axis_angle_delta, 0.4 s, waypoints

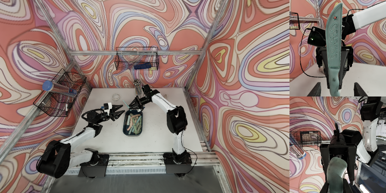R 300 40 265, -38 91 -16, -92 -39 -5, 18. L 271 89 292, 36 -92 15, -93 -38 -5, 42. Camera -120 -68 896, 64 0 -77, -1 -100 -1

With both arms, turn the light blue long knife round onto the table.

right position: 0.1 0.0 -0.3; rotation: -0.41 -0.25 0.87 0.1; gripper: 0.0
left position: 1.7 -3.2 0.5; rotation: 0.18 -0.08 0.98 1.4; gripper: 4.2
